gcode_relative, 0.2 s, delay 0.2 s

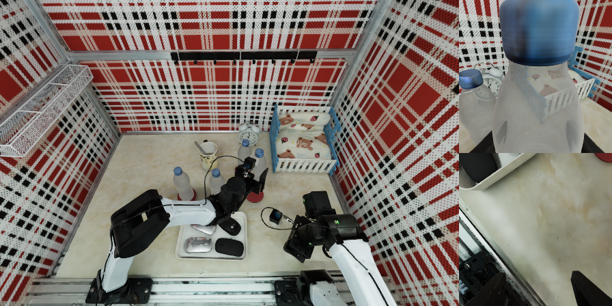R 137 -258 123, 16 22 -96, 85 -53 2, 65. L 377 -162 193, 84 -55 -5, -54 -84 6, 58. Camera -49 -60 796, 64 1 -77, 1 -100 0

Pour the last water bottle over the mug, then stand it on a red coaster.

T1 G91 G1 X0.0 Y0.0 Z0.0 A0.0 B0.0 C0.0 S65.4
T2 G91 G1 X-0.2 Y-0.4 Z-11.7 A0.2 B0.2 C0.1 S17.6
